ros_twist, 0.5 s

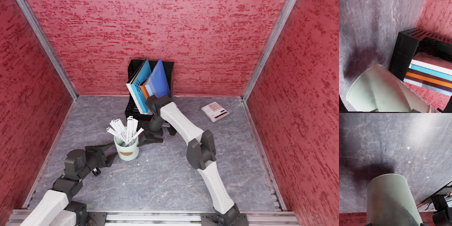R 318 88 156, -26 48 -84, -94 -31 12, 74. L 266 189 148, 85 -30 -44, 50 18 85, 52. Camera -125 -60 887, 64 -1 -77, 1 -100 1

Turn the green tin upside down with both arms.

right_twist: {linear: {x: -0.001, y: 0.000, z: -0.001}, angular: {x: 0.00, y: 0.00, z: 0.00}}
right_gripper: {position: 0.074}
left_twist: {linear: {x: 0.000, y: 0.001, z: 0.001}, angular: {x: 0.01, y: -0.01, z: -0.01}}
left_gripper: {position: 0.052}
